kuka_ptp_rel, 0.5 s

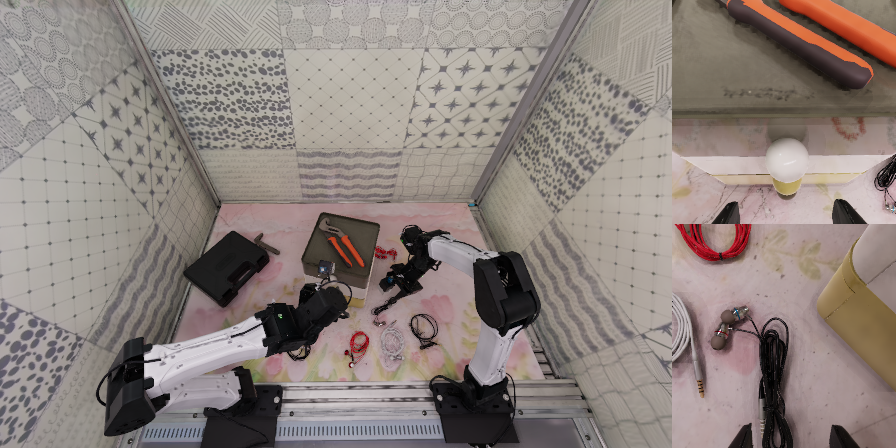R joints 18 109 74 -59 -32 -104, 278 -121 63, -24 49 -84, 87 49 4, 42. L joints -64 65 48 -28 -40 -31, 230 79 202, 79 -22 -57, -27 -96 -1, 50. Camera -101 57 878, 64 0 -77, -1 -100 0

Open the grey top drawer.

R: PTP_REL {A1 -0.03, A2 0.43, A3 0.38, A4 -0.40, A5 -0.08, A6 -0.17}
R: GRIP(40.8)
L: PTP_REL {A1 0.00, A2 0.00, A3 0.00, A4 -0.08, A5 0.00, A6 0.00}
L: GRIP(50.3)
